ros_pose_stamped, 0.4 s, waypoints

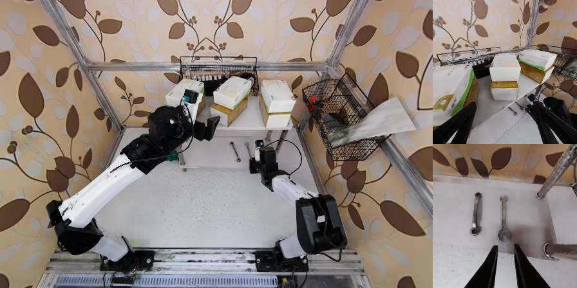R 407 -237 117, 79 10 -61, 12 -99 0, 26. L 350 -16 461, 82 -56 -14, -56 -83 0, 92. Camera -140 -59 887, 65 1 -76, 0 -100 -1
right_pose: {position: {x: 0.4067, y: -0.2371, z: 0.1171}, orientation: {x: -0.896, y: -0.055, z: -0.440, w: 0.027}}
right_gripper: {position: 0.0261}
left_pose: {position: {x: 0.3504, y: -0.0165, z: 0.4612}, orientation: {x: 0.721, y: -0.222, z: 0.628, w: 0.191}}
left_gripper: {position: 0.0923}

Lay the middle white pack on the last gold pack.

right_pose: {position: {x: 0.4072, y: -0.2364, z: 0.1175}, orientation: {x: -0.896, y: -0.059, z: -0.440, w: 0.032}}
left_pose: {position: {x: 0.3519, y: -0.0183, z: 0.4599}, orientation: {x: 0.725, y: -0.225, z: 0.623, w: 0.191}}
left_gripper: {position: 0.0932}
